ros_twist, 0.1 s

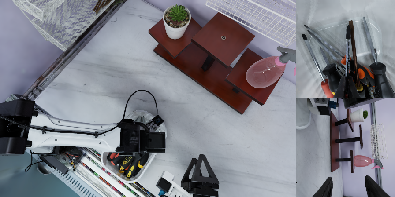R 230 -126 185, 87 47 -17, 21 -5 98, 52. L 185 63 45, 12 2 -99, -23 -97 -5, 5. Camera 148 -5 759, 26 17 -95, 57 -82 0

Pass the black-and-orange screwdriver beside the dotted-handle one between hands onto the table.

right_twist: {linear: {x: 0.000, y: 0.000, z: 0.000}, angular: {x: 0.00, y: 0.00, z: 0.00}}
right_gripper: {position: 0.052}
left_twist: {linear: {x: 0.061, y: -0.125, z: 0.224}, angular: {x: -0.43, y: 0.00, z: -0.33}}
left_gripper: {position: 0.000}
